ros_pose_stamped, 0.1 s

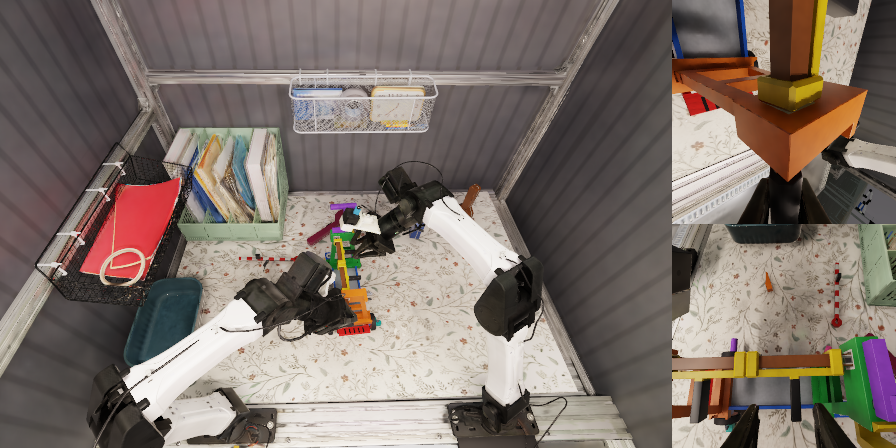R 353 4 221, -9 70 -71, 100 8 -4, 36. L 175 33 203, 8 -67 -74, 8 -73 67, 17. Camera -107 67 894, 63 -1 -78, -2 -100 0
right_pose: {position: {x: 0.3535, y: 0.0040, z: 0.2210}, orientation: {x: -0.634, y: -0.673, z: -0.243, w: 0.293}}
right_gripper: {position: 0.0362}
left_pose: {position: {x: 0.1747, y: 0.0330, z: 0.2033}, orientation: {x: 0.931, y: 0.051, z: 0.023, w: 0.361}}
left_gripper: {position: 0.0168}

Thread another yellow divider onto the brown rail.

right_pose: {position: {x: 0.3592, y: -0.0095, z: 0.2430}, orientation: {x: -0.677, y: -0.649, z: -0.225, w: 0.264}}
right_gripper: {position: 0.0363}
left_pose: {position: {x: 0.1747, y: 0.0330, z: 0.2033}, orientation: {x: 0.931, y: 0.050, z: 0.023, w: 0.362}}
left_gripper: {position: 0.0000}
